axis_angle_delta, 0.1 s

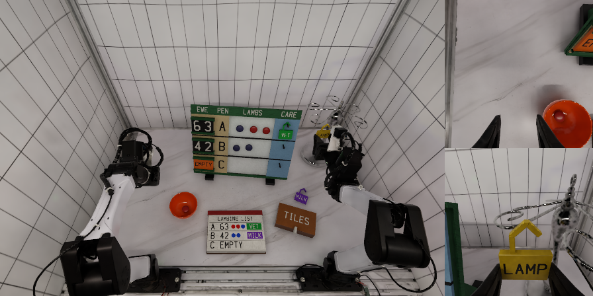R 446 -336 251, 100 3 -2, 3 -100 0, 51. L 316 327 175, 50 -1 -87, -1 -100 0, 39. Camera -142 57 885, 65 0 -76, 0 -100 -1

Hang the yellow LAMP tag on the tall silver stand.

right position: -0.1 -0.5 0.0; rotation: -0.03 -0.05 -1.00 0.5; gripper: 4.1
left position: 0.0 0.0 0.0; gripper: 3.8
